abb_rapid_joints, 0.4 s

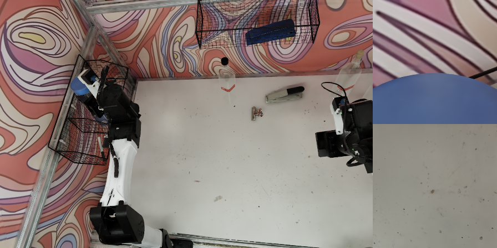R joints 15 83 96 -75 3 5, 318 -228 292, 46 7 -88, 16 -99 0, 85. L joints 8 92 84 10 -57 9, 422 505 424, 42 91 1, 90 -41 -14, 60. Camera -7 2 1064, 43 23 -88, 10 -97 -21
T_ROB_R: MoveAbsJ [15.4,82.9,96.3,-75.1,3.2,5.3], vmax, fine, tool0;
T_ROB_R: g_MoveTo 85.2;
T_ROB_L: MoveAbsJ [8.2,91.8,84.2,9.5,-57.4,9.3], vmax, fine, tool0;
T_ROB_L: g_MoveTo 60.2;

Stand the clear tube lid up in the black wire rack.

T_ROB_R: g_MoveTo 86.1;
T_ROB_L: MoveAbsJ [9.0,90.1,79.5,18.8,-56.6,9.4], vmax, fine, tool0;
T_ROB_L: g_MoveTo 44.8;
